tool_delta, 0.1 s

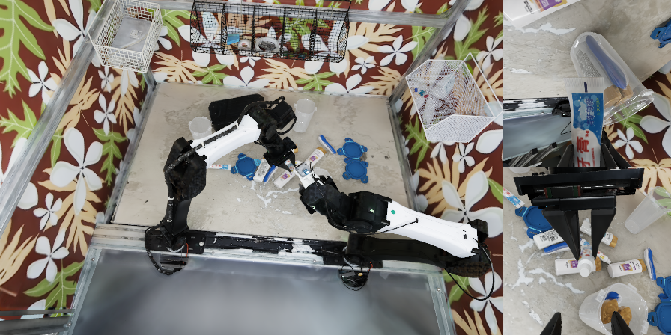R 178 719 329, -25 61 75, 80 -31 52, 39. L 145 772 410, 56 77 -29, 78 -39 49, 18. Camera 944, 1 88 47, 100 -2 0

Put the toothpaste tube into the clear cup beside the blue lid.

R527492506491523491501 L487503488497497501497
